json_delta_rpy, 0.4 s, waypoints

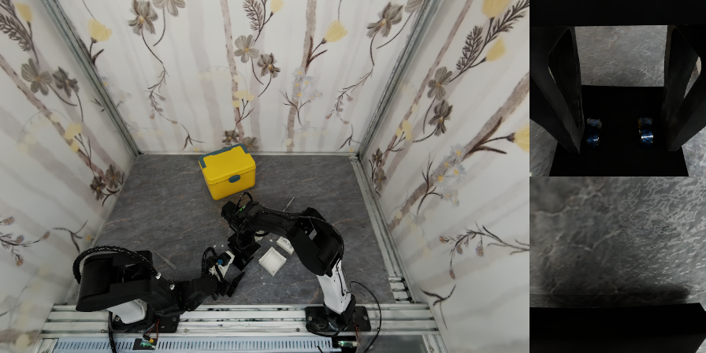R 193 16 29, -25 19 -95, -64 -77 1, 45. L 163 45 20, 69 -56 -46, -64 -77 -2, 91. Camera -130 -58 888, 64 -1 -77, -1 -100 1

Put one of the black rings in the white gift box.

{"right": {"position": {"x": 7.4, "y": 2.7, "z": 24.7}, "rotation": {"roll": 1.3, "pitch": -1.3, "yaw": -0.1}, "grip": 0.47}, "left": {"position": {"x": 3.3, "y": -7.4, "z": 2.1}, "rotation": {"roll": -0.8, "pitch": -0.1, "yaw": -0.2}, "grip": 0.87}}
